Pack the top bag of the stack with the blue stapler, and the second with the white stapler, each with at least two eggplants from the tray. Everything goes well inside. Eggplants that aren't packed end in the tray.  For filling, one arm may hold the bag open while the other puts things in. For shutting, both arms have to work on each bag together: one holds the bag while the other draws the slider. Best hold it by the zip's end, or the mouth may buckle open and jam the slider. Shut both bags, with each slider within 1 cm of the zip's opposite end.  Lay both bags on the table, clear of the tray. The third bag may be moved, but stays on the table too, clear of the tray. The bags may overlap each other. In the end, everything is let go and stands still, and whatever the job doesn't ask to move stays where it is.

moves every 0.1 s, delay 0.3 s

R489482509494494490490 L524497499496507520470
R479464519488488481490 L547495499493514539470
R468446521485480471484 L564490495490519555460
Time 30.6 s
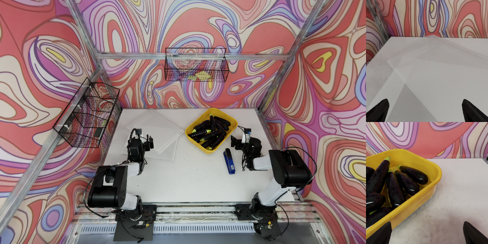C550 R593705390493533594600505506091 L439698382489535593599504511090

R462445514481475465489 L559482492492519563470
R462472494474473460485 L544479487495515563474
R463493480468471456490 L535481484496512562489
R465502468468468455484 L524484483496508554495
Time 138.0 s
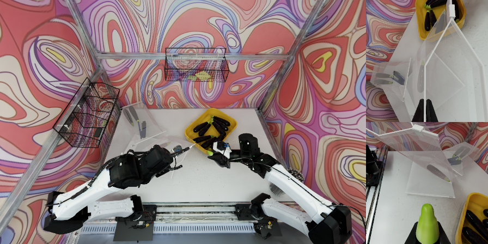C550 R532669333410538521517487598021 L483652328525566571551553433001

R478463442536465522500
R476457447535467522500
R470447458532471522500
R466439467528474521500
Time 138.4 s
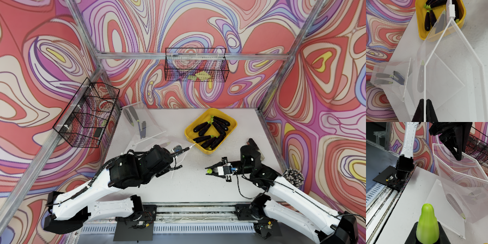C550 R526664312402520493485457589021 L483652328525566571551553433001

R462433477524479521500
R461435481520482520500
R465447485515485516500
R468454487513488514500
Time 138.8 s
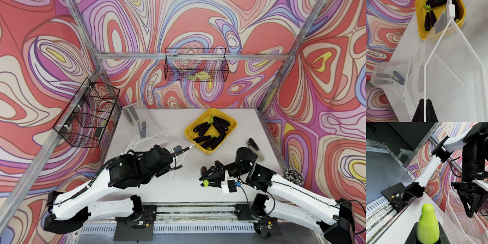C550 R517651297406508466470431566021 L483652328525566571551553433001

R475466490510491511500
R480475492507493509500
R486484496505496506500
R489488498504497505500
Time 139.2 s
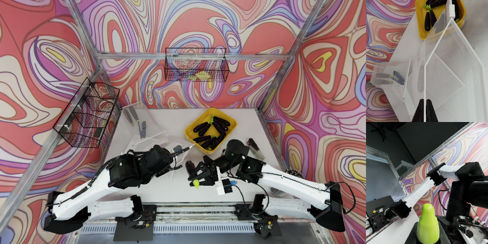C550 R506636292412502453471419551021 L483652328525566571551553433001

R492490499503498504500
R493491500502498504500
R493493500502498503500
R493493500502499503500
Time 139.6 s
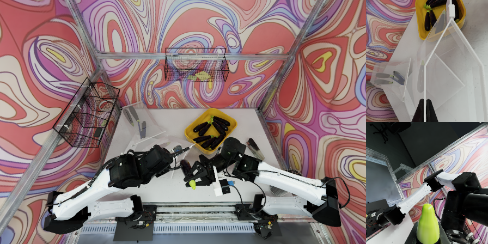C550 R504632291414500450472416547021 L483652328525566571551553433001

R493493500502499503500
R495494500501499503500
R497496501
R498497501
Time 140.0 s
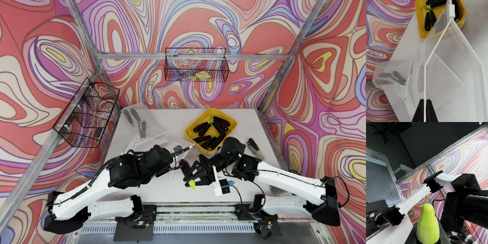C550 R503631291414500449473416546021 L483652328525566571551553433001

R499498500
hold
hold
hold
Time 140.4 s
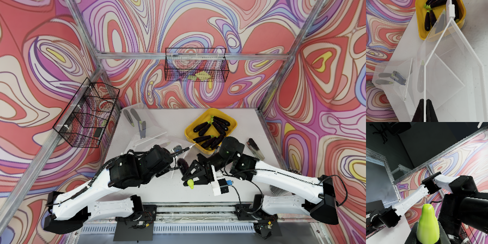C550 R502630291414498448475414545021 L483652328525566571551553433001

hold
R493507505499501499500
R486512510499503499500
R480518518499508500500
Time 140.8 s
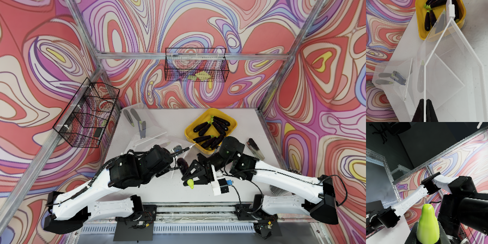C550 R502630291414498448475414545021 L483652328525566571551553433001

R478521523499513501500
R479524531498520503500
R480527537498525503500
R483527543497528503500
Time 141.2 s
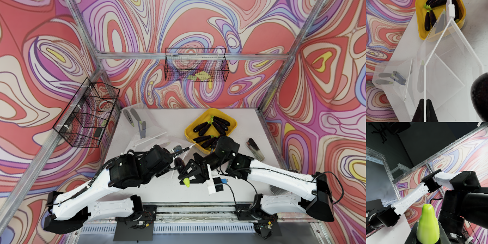C550 R498633293413498450475415546021 L483652328525566571551553433001

R486524547497529504500
R491523547497527503500
R494522547497526503500
R498519542498523503500
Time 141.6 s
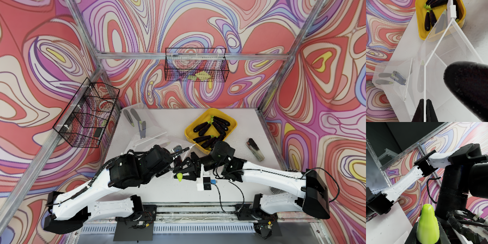C550 R492640302405495468487415551021 L483652328525566571551553433001

R500518541498521502500
R502514535498518502500
R503510529499515502500
R503508521499511501500
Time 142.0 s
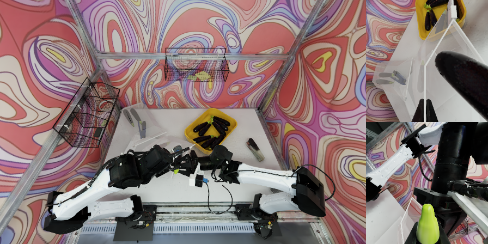C550 R490646312401492487499416554021 L483652328524566571551554433001

R504508516499508500500
R504508513499506499521
R503509512499505499521
R503509511499505499512
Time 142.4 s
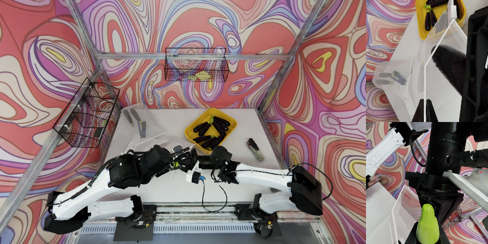C550 R490647317401490497506416554021 L483652328525566571551554433001

R503510511499505499500
R503511510499505498500
R502510508498504498500
R500508507498503498500
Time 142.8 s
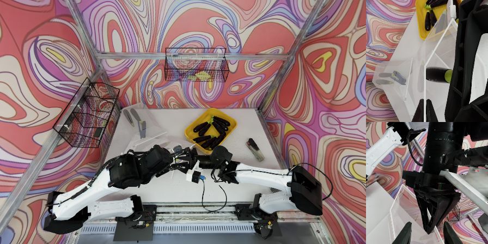C550 R490647318401489498508416554041 L483652328524566571551554433001

R500507506499502498500
R500507505499502497500
R499506503499502497500
R499506502
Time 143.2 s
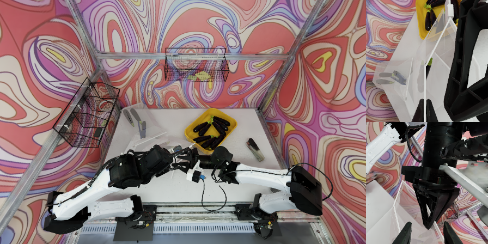C550 R491647319401489500509416554041 L483652328524566572551554433001

R499506502
R499506502
R499506501
R499505501
